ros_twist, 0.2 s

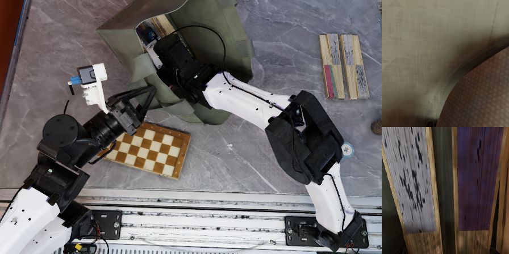R 415 141 75, 53 56 -64, 70 -71 -4, 64. L 256 119 252, 72 -70 -2, -43 -47 77, 18. Camera -2 22 817, 31 2 -95, 3 -100 -1

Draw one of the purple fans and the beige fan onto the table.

right_twist: {linear: {x: -0.001, y: 0.000, z: -0.005}, angular: {x: 0.00, y: 0.00, z: 0.00}}
right_gripper: {position: 0.065}
left_twist: {linear: {x: 0.000, y: 0.000, z: 0.000}, angular: {x: 0.00, y: 0.00, z: 0.00}}
left_gripper: {position: 0.000}
